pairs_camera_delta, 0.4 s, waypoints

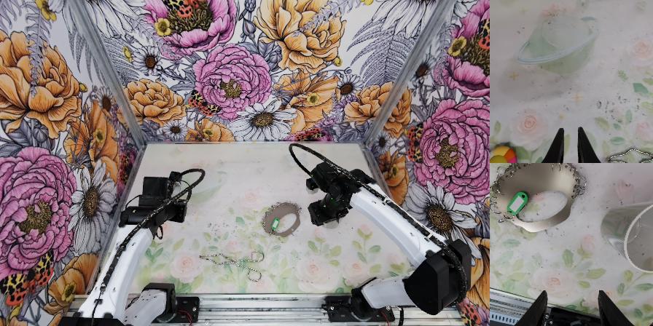R 251 185 796, -4 55 83, 94 -26 22, 49. L -220 146 809, 12 6 99, 98 15 -13, 14. Camera 886, 0 -65 -76

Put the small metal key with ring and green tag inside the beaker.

done
